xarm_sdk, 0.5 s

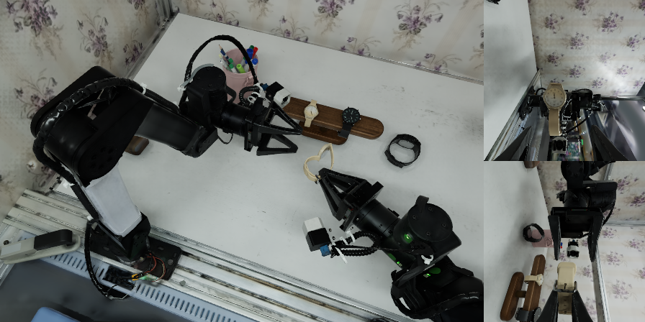R 210 -32 176, 52 85 -6, 5 5 100, 13. L 263 43 188, -7 -100 0, 2 -1 100, 58. Camera -100 14 714, 47 17 -87, 33 -94 -1
right.set_servo_cartesian([209.7, -32.5, 176.4, 93.6, -0.9, 148.9])
right.set_gripper_position(122)
left.set_servo_cartesian([262.9, 42.9, 188.2, 90.3, 1.3, -3.9])
left.set_gripper_position(525)

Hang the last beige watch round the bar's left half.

right.set_servo_cartesian([204.6, -28.1, 189.3, 90.5, 0.0, 152.0])
right.set_gripper_position(78)
left.set_gripper_position(534)
